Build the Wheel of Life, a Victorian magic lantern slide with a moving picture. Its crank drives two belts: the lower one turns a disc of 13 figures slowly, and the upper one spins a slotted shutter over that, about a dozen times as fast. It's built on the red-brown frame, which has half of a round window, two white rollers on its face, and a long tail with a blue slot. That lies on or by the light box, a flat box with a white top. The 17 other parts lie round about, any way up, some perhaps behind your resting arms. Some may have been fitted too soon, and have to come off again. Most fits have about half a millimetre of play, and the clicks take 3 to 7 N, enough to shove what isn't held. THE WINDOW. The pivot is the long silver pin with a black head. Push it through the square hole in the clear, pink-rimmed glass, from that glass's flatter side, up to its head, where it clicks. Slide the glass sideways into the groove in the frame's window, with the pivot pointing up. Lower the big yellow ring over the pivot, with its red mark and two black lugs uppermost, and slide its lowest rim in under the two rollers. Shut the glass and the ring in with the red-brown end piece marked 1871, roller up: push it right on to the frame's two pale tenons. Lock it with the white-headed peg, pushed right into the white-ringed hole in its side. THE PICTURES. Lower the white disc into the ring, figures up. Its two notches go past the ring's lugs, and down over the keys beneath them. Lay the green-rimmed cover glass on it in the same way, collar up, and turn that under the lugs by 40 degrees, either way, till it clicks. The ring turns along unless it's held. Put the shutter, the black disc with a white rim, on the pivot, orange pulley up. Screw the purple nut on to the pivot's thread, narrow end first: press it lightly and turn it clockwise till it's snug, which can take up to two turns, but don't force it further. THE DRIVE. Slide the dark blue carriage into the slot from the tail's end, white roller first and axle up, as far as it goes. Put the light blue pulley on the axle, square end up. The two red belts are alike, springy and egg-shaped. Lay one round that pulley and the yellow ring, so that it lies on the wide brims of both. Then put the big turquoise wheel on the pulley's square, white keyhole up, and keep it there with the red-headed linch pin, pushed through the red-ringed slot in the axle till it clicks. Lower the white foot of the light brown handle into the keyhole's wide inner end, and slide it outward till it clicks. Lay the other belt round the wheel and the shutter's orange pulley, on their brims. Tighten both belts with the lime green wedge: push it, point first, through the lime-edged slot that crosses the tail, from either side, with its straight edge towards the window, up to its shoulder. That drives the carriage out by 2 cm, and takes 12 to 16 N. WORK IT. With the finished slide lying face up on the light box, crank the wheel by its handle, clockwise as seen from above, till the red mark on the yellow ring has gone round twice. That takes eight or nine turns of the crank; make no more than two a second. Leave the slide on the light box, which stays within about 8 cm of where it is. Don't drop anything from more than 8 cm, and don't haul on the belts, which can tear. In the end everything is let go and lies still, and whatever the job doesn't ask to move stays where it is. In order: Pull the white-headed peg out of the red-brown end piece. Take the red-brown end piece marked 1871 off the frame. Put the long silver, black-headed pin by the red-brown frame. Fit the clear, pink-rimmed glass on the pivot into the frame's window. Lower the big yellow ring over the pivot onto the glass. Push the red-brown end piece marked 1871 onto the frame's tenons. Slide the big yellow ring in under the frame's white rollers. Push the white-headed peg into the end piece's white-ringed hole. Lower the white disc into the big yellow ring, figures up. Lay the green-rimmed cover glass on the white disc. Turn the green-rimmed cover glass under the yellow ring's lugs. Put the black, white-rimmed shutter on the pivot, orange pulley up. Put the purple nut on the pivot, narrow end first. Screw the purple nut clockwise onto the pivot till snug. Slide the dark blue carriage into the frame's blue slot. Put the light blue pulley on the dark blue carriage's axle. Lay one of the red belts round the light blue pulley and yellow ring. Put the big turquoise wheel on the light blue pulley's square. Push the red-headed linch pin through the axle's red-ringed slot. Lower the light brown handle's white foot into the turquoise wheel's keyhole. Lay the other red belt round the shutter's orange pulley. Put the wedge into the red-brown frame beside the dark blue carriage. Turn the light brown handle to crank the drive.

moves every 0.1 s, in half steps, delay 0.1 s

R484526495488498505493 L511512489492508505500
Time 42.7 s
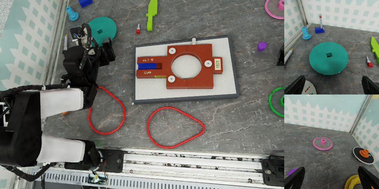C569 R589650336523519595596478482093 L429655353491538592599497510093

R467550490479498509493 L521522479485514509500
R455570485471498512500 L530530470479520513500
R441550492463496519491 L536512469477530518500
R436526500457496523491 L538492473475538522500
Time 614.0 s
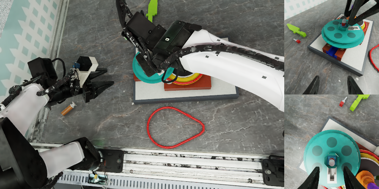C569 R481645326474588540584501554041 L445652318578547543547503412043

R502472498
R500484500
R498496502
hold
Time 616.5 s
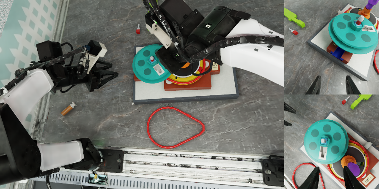C569 R495636322460586531572508569041 L448655327570562535553487416038

R570488475504456526500 L503516540465480518500
R547486481505464522500 L500512530473484514500
R543484481510470523500 L500512526477482516500
R547488481512472525500 L500514526475478516500
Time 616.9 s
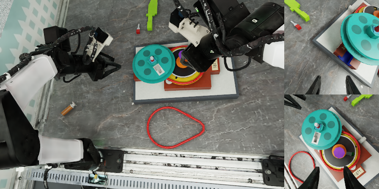C569 R507636321450583526562513578041 L449657332563572530559480422038

R566498473510474525500 L504512534475478520500
R557490484512480523500 L500510532481480515500
R551490484516480523500 L498510532483478517500
R551496481518480525500 L498510532483476517500
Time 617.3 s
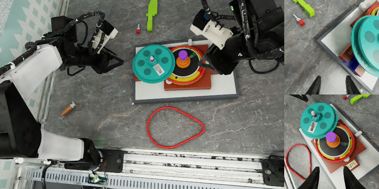C569 R519638319443578526557514581041 L450658337555579527567478429038

R562506476518482525500 L503510540483474519500
R551500483515486521500 L502506534487478515500
R547500483520486523500 L500508532489476515495
R549504483524488522500 L500508534489474517495
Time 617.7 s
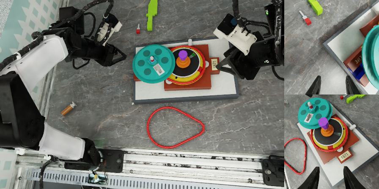C569 R530641318437572529555514583041 L452659342547584526574478437036

R565514478524490522500 L505508540489474517500
R549506481521490521500 L502506536493478515500
R543508481525490520500 L500504536495476514500
R545514479527492520500 L502506536495474514500
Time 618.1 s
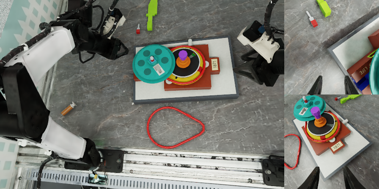C569 R542645316434565537556510582041 L453660346540588526581480445033

R557524476527496518500 L507504542497474516500
R543514481525494516500 L506504536499478514500
R539514483529492516500 L505504540499474514500
R543518481533494518500 L505504546501470514500
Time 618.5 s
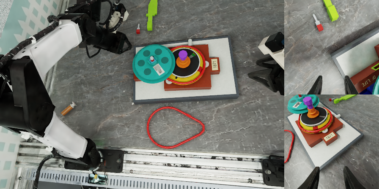C569 R552650314433559545559506580041 L456660351532591527587483453033

R543520479531496516500 L507504548501472514500
R519506483525492514500 L510506551503466516500
R495488490521486511500 L510506557505462518500
R485484491515486509500 L505504546505468514500
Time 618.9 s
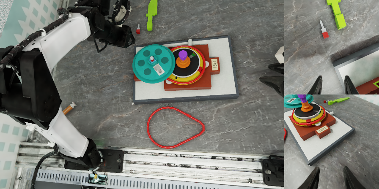C569 R560654313433551553562499579041 L459662358522593530593489465033

R485492487507488510500 L505502544507468514500
R487494487505492510500 L501502542507468514500
R489496487503492510500 L503500546509468513500
R491498487501494508500 L500500536507476512500
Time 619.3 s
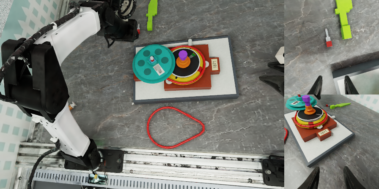C569 R559653313430549553559498581041 L461663363514593533597494476033

R493500488500496506500 L498502528507478510500
R495502492 L496500528507480510500
R498502494 L498500528507480510500
L500500528507480510500
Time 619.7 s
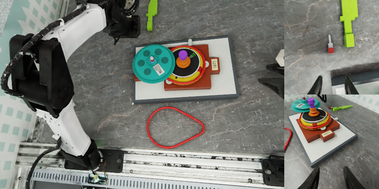C569 R558653311428547551558499582041 L462663366509593535599496484033

L500500528507480510500
L500500528507480510500
L498500522507484508500
L495498514507488508500
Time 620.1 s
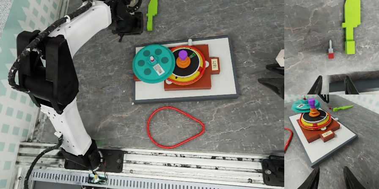C569 R558653311428546551558499582041 L463664369505593536600498490033

L493498511505492508500
L493498511504494506500
L495498510504494506500
L495498510504494506500
